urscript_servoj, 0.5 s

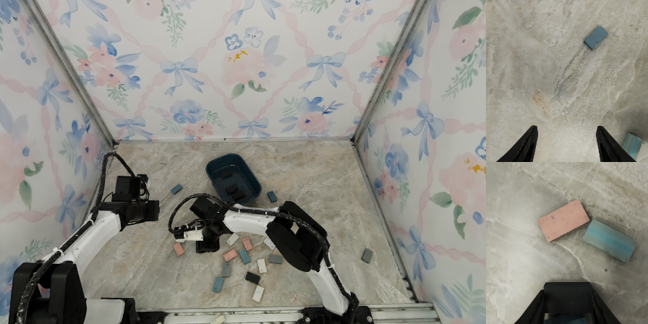R joints 54 125 86 -29 -18 -38, 240 117 16, -5 45 -89, 100 9 -1, 44. L joints -2 78 48 -29 -2 -2, 332 294 104, 50 0 -86, -1 -100 0, 56. Camera -113 -22 907, 63 -2 -78, -2 -100 0
servoj([0.9501, 2.1817, 1.4927, -0.5109, -0.3059, -0.6572]) # right
rq_move(130) # right
servoj([-0.0380, 1.3658, 0.8352, -0.5063, -0.0321, -0.0292]) # left
rq_move(95) # left

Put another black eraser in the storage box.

servoj([0.8796, 2.0992, 1.6562, -0.7185, -0.2777, -0.5691]) # right
rq_move(162) # right
rq_move(94) # left
